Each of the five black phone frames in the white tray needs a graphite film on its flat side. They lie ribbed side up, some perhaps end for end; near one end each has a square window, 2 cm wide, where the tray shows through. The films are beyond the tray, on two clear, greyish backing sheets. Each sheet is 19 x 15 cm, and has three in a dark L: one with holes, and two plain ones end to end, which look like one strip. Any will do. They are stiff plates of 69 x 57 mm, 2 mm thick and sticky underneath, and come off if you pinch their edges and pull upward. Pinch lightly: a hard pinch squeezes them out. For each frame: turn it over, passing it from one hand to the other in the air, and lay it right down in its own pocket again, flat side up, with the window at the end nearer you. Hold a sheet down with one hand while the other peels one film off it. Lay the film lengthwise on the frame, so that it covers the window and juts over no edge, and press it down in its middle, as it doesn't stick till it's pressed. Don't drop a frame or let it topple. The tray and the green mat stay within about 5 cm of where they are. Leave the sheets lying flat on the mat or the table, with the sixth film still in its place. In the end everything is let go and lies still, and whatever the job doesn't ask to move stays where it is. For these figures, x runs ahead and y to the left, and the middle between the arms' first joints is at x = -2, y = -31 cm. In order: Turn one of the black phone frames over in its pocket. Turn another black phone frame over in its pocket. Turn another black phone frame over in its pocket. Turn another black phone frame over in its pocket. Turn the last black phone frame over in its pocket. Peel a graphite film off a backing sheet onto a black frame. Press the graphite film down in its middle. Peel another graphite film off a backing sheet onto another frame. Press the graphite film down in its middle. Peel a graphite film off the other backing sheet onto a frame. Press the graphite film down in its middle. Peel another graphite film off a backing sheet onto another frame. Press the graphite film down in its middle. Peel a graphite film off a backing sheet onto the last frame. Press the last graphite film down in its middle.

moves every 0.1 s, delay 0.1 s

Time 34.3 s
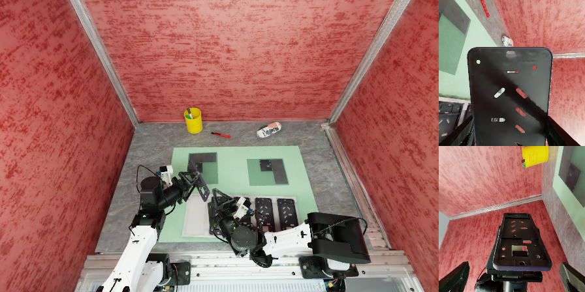C552 R491671327451497587478597491095 L476675344568527568528404510074

R537493566509488469500 L499516491496506517500
R538499556507484467500 L499521488495509526500
R539506539505481468500 L498530483493512536500
R541510530503480469500 L497541478490514543500
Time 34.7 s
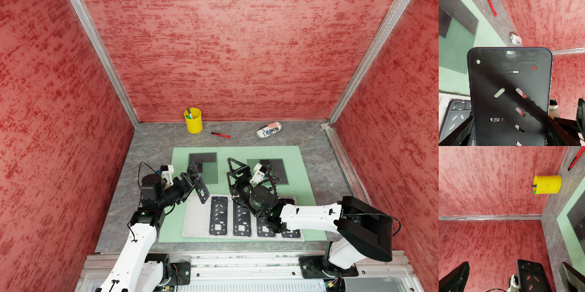C552 R509663356450501586504600501095 L476678342565541564546412509074

R533514515501481474500 L493551474487515548500
R525514504500482479500 L490554471486515551500
R510516493499485485500 L486553470486515553500
R501515489498488490500 L483550471487514553500
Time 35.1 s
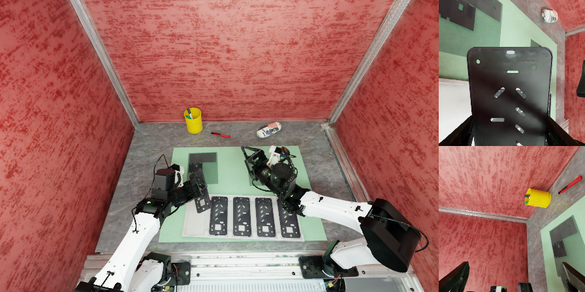C552 R520662364443509582521598504095 L477689337552569551577437507074

R498511489499492494500 L479545474489512550500
R500507492499495496500 L477540478490510547500
R502505494500497497500 L477533483493507537500
R503503496 L479528489495504528500
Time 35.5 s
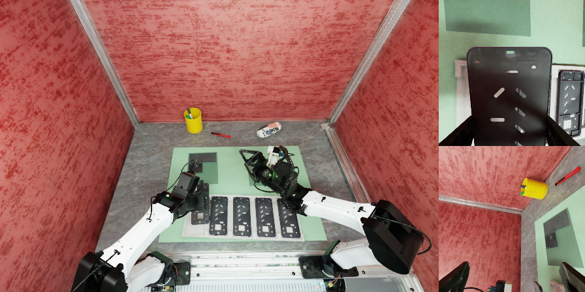C552 R519665362437514577526596504095 L476703329523590537597477497074

R504502496 L482526493497502518500
R504501497 L485529494497501512500
R502500498 L489529493497501508500
L492525494497501505500
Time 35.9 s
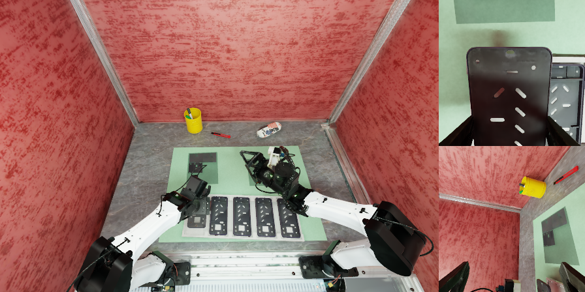C552 R520665361436514576527596505095 L472711328508593535600493495074

L495516496498500504500
L496510496498501503500
L495507495498500504500
L494507494497500504500
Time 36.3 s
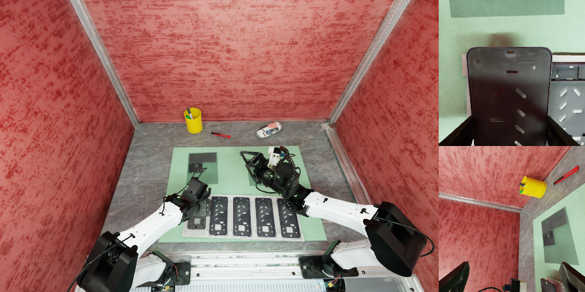C552 R520665361436514576528596505095 L472714329509593537600493495074

L493508492496500504500
L493508492496500504500
L494508492496500504500
L495505493497500503500
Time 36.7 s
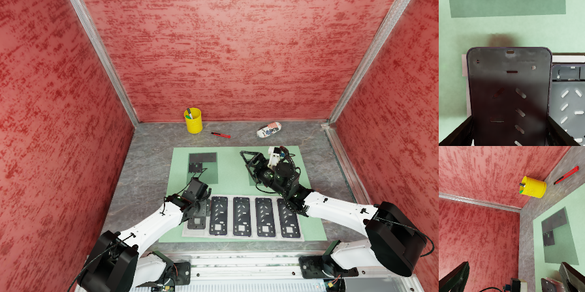C552 R520665361436514576528596505095 L471715328507593536600495495074

L496503495498501502500
L498501496
L499500498
hold
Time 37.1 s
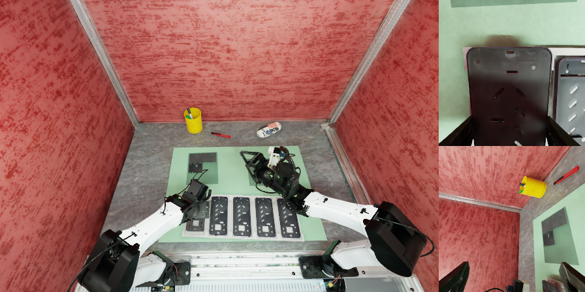C552 R520665361436514576528596505095 L470716327505594534600496495074

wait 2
L500500501
L500501500500500500500
L500503500498500501500
L500505500498499501500
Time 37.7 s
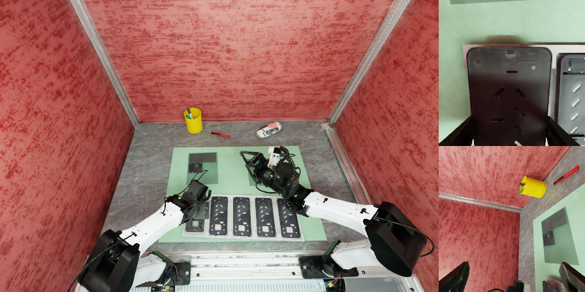C552 R520665361436514576528596505095 L470716327505594533600497494074

L499508499496499502500
L499509498496499503500
L499509498496500503500
L499508498496500502500
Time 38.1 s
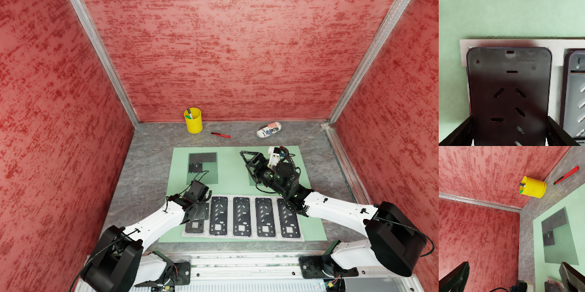C552 R520665361436514576528596505095 L470718326503595530600499494074

L499508498496499502500
L500506499497499502500
L500505500
L500503500
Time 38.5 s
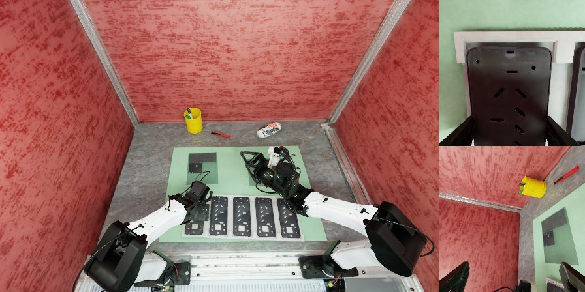C552 R520665361436514576528596505095 L469720325501596527600501494074

L500503500
L500503500
L500503501
L500503500
L500503501
L500502501
L500502500
L500502500
L500502500
L500502500
L500502500499499500514
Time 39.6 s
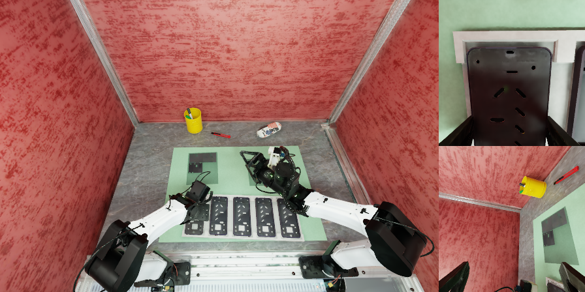C552 R520665361436514576528596505095 L469721325500596527600501494074

L500502500499499500513
L501502500499500500509
L504502500
L503499500
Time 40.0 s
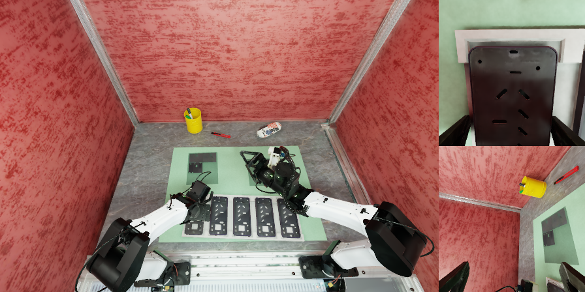C552 R520665361436514576528596505095 L468721325498597526600503494086

L503499500
L502496500
L502492500
L501481500
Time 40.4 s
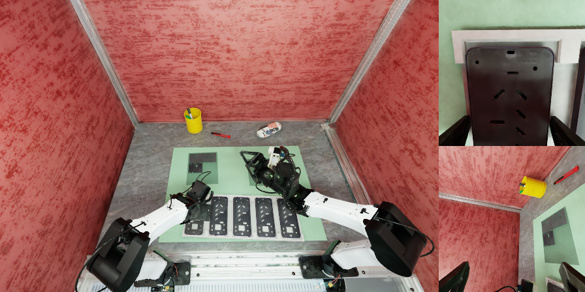C552 R520665361436514576528596505095 L469721325499597526600502494086

L501469501
L502460502
L500457500
L503467498500499500506
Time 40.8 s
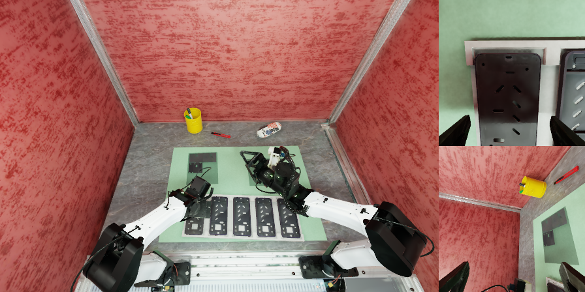C552 R520665361436514576528596505095 L470714326501596527600501494086

L506477497501499500506
L519487500505499499500
L530491506510499498500
L524491509509498498500
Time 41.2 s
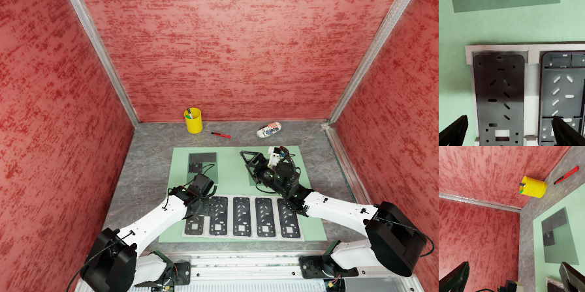C552 R520665361436514576528596505095 L474708325502596529600500492092

L527492516512496497500
L531491521515495496500
L535490521516496496500
L537489522517496495500
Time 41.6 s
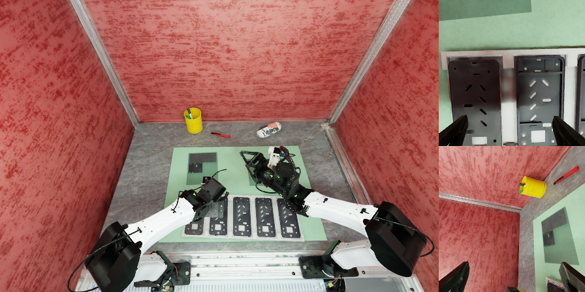C552 R520665361436514576528596505095 L484709326504593536600499491092

L532488523516495495500
L525488520514495495500
L518493518512495496500
L513498516510496497500
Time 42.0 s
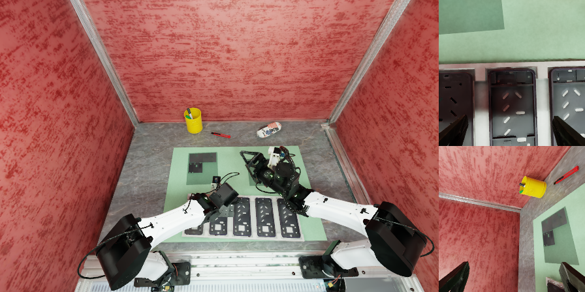C552 R520665361436514576528596505095 L493709329507589546600496492092

L508503513508497498500
L503506509506497499500
L500507506504498500500
L499507505503498501500
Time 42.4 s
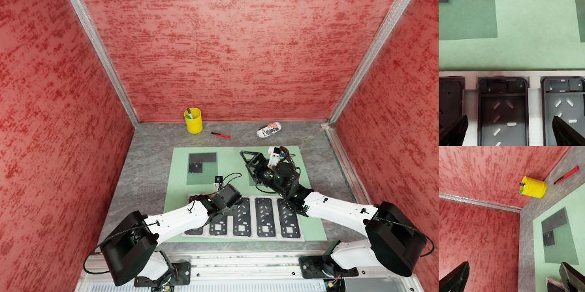C552 R520665361436514576528596505095 L496711332508586550600494494092

L499506505503499501500
L499506505503499501500
L498506504503499501500
L498504504503499501500
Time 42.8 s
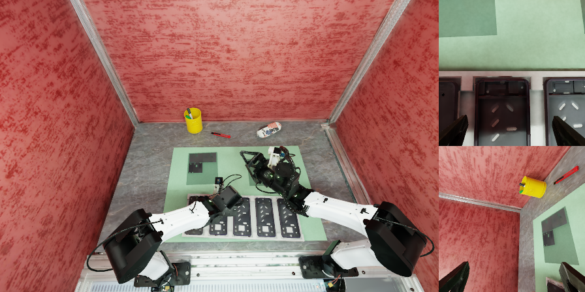C552 R520665361436514576528596505095 L496713332508586550600494494092

L498502504503499501500
L498499504503499501500
L498499504503499501500
L497499503
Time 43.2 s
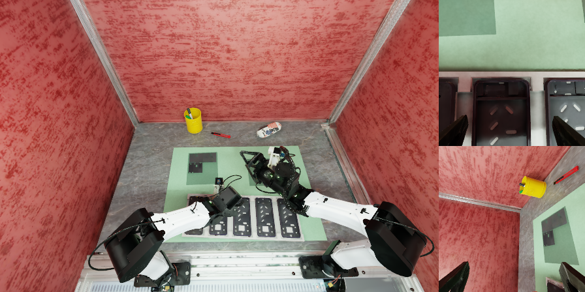C552 R520665361436514576528596505095 L497714332509586551600493494092

L497499503
L498499503
L499499502
hold
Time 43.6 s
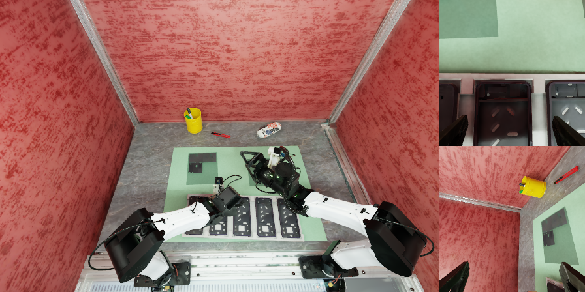C552 R520665361436514576528596505095 L496714333508585552600494495092

hold
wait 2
L500502499
L499503499499500501500
L498507498498500502500
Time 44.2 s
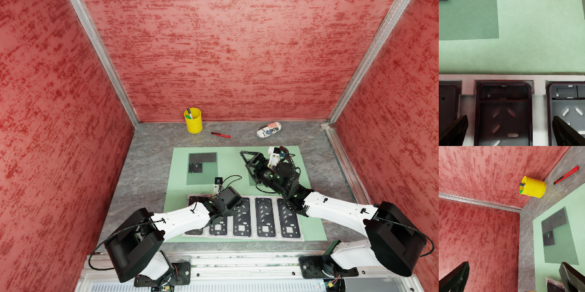C552 R520665361436514576528596505095 L496714333507585553600495495092

L498510498497500503500
L498509498497500502500
L498508498497500502500
L499507498498500502500
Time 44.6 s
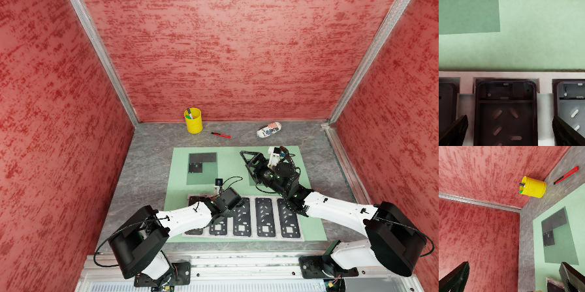C552 R520665361436514576528596505095 L495717333505586551600498495092

L498508498497500502500
L498507498498500502500
L499506498498500502500
L499506498
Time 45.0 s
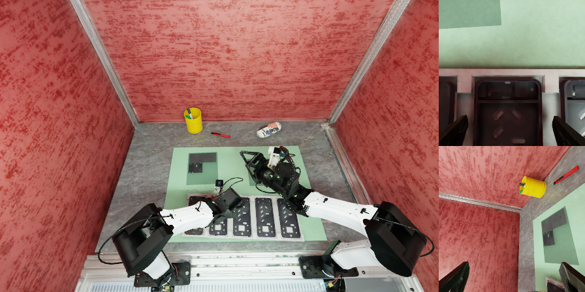C552 R520665361436514576528596505095 L495719332503587549600500495092

L499505498
L499502499
hold
hold
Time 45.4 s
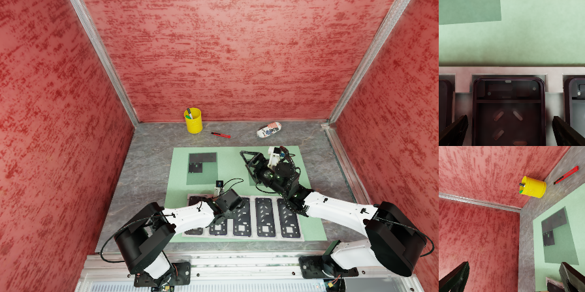C552 R520665361436514576528596505095 L495721332502587548600501495092

L499501499499500500494
L499501499499500501494
L499501499499500500488
L499501499499500500488
L499500499499500500488
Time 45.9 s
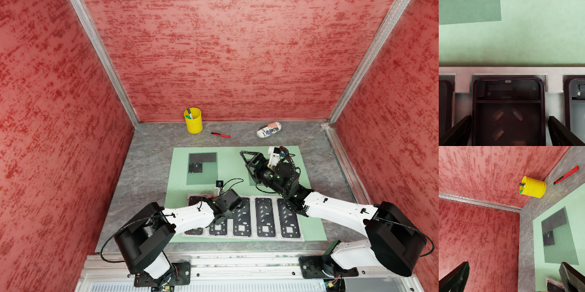C552 R520665361436514576528596505095 L494721332502587548600501495080

L500500499499500500488
L500500499499500500489
L500500499499500500494
L500500499499500500494
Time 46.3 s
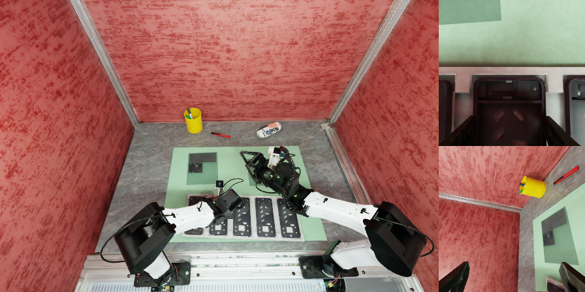C552 R520665361436514576528596505095 L494721332502587548600501495074

L500500499499500500494
L500500499499500500504
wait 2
L501496500
L501493500
R500501496497498501500 L501482500
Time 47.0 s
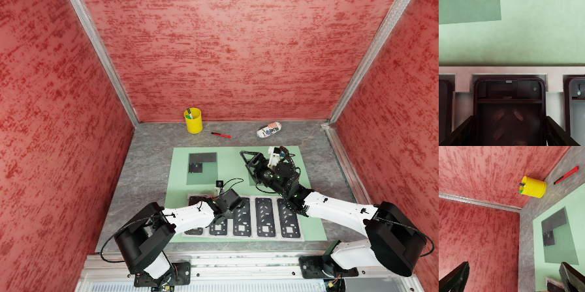C552 R520665361436515576528596505095 L494720331501588547600501495074

R499501492495495503500 L501471501
R498503481488488507500 L502461502
R497503472482482510500 L503455503503500498500
R495501460476474514500 L502459504502498493500
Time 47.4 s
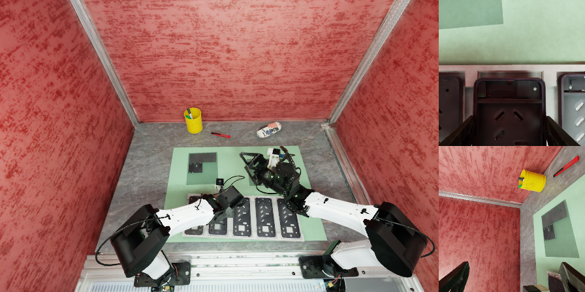C552 R519667359431517571524597501095 L494714331501589546600502494074

R492501451471469517500 L499466503501495489500
R489504447469466517500 L499469504500491478500
R488506445468466517500 L501468507500488468500
R485502452474471514500 L504465509500485459500
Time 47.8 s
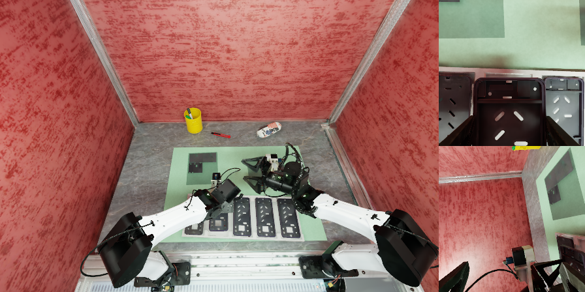C552 R518668348413519546511597480095 L494705332509589546599490500074

R482498459480477512500 L508465510500485454500
R480494472488485508500 L513463511500485451500
R479494480493491505500 L516460513501485449500
R483494487497495503500 L517456514501485448500
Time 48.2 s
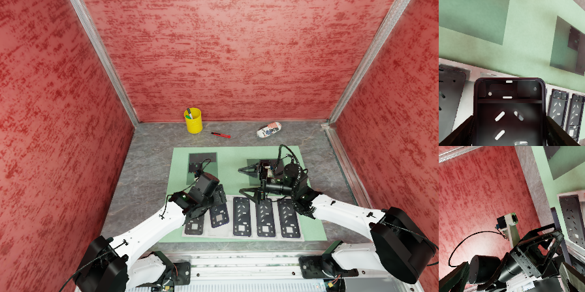C552 R514670338405517524507592463095 L493697333534581547586452519074

R488492494499498502500 L517452515502485447500
R493491500 L516449515503485446500
R496490502 L515446515504484446500
R497490504502500502500 L514445515505485449500
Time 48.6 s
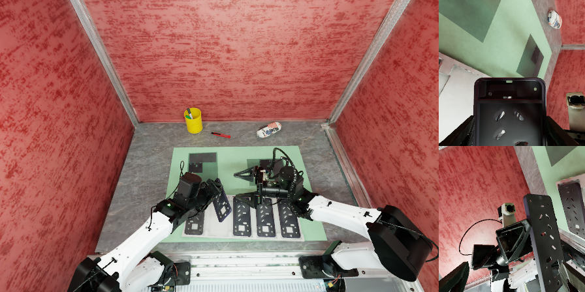C552 R510670335403517520508591460095 L494689336557562554550421536074

R497490504502501502500 L512443516506486451500
R497490504502501502500 L509448515507489460500
R497489504503501502500 L506453513508492468500
R497490504503501502500 L505458509509495478500
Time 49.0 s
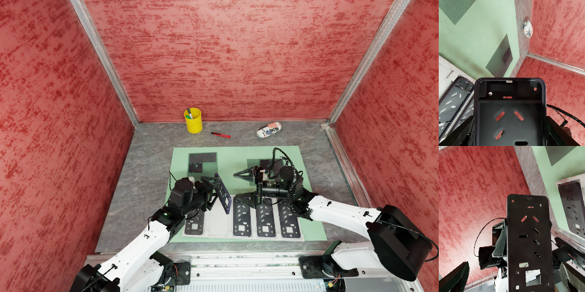C552 R510670335403517520507591460095 L497681339568537564508411544074

R498493502 L503465507510498486500
R499497501 L502472504509499491500
L501477503509500493500
L501479502508500494500
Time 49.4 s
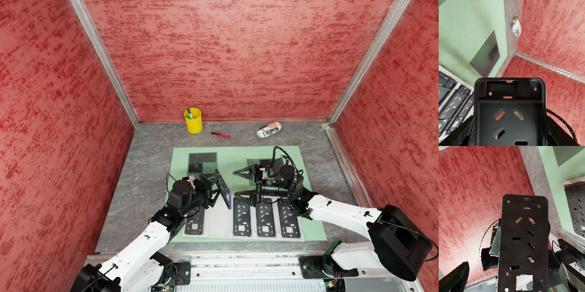C552 R510668336403515521506592461095 L498677341569531566500410543074

L500480502508500495500
L500482502508500496500
L500486502506500497500
L501492501504500498500
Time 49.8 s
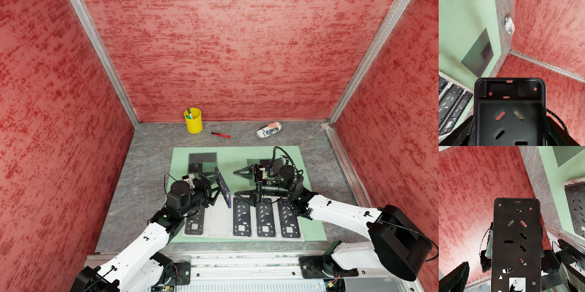C552 R510668336403515521506592461095 L498673341570524567496407538074

L500497501
hold
hold
hold
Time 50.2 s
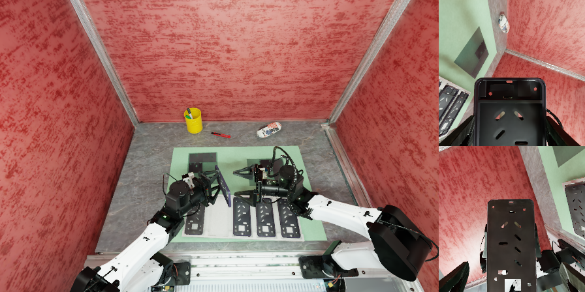C552 R510668336403515521506592461095 L498672341570522568495407536074

hold
R497499499
R493498498501499500500
R488496497
R485496497
R489498498
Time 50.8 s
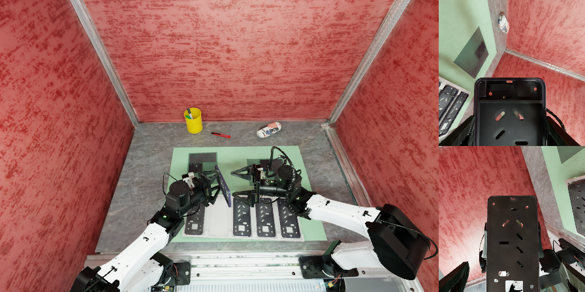C552 R506666334403514519506593463095 L498672341570522568495407536074

R491501499
R493503500
R491502500
R494502500
